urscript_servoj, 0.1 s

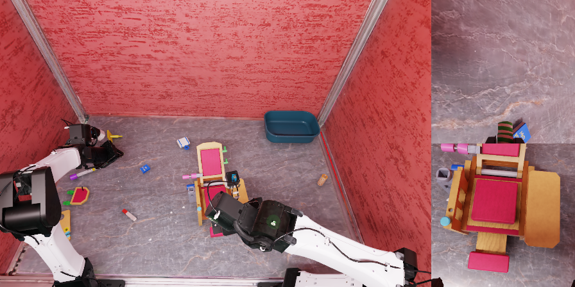R joints 67 65 67 -67 29 44, 174 -117 223, 60 13 -79, 25 -97 3, 87. L joints 11 106 70 -20 26 -25, 455 309 84, 57 -35 -74, 26 -78 57, 10. Camera -117 -55 872, 63 -1 -78, 1 -100 2
servoj([1.1624, 1.1283, 1.1703, -1.1707, 0.5142, 0.7735]) # right
rq_move(4) # right
servoj([0.1839, 1.8518, 1.2198, -0.3483, 0.4619, -0.4310]) # left
rq_move(225) # left

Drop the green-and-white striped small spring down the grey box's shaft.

servoj([1.1541, 1.1103, 1.1743, -1.1875, 0.5153, 0.7590]) # right
rq_move(0) # right
servoj([0.1211, 1.7801, 1.2408, -0.5071, 0.4969, -0.5935]) # left
rq_move(246) # left
